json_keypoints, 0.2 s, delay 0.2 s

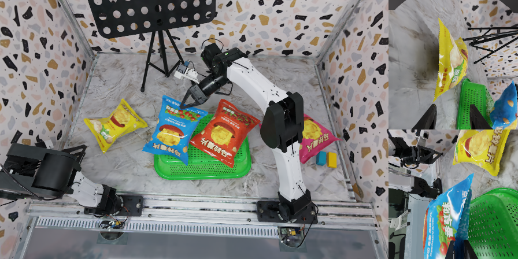R 306 68 202, -40 76 -51, 68 -12 -72, 8. L 158 418 115, 87 -34 -36, 18 -46 87, 42. Camera -138 11 851, 48 2 -88, 4 -100 0
{"right": {"points": [353.9, -24.0, 262.7, 296.6, 69.5, 212.0, 316.0, 66.0, 191.5]}, "left": {"points": [54.2, 459.5, 158.3, 163.9, 404.2, 142.0, 152.7, 432.8, 88.0]}}

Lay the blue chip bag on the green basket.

{"right": {"points": [371.1, -22.6, 233.5, 308.4, 71.5, 188.0, 337.8, 66.3, 157.1]}, "left": {"points": [54.2, 459.4, 158.4, 163.9, 404.2, 141.9, 152.7, 432.8, 88.1]}}
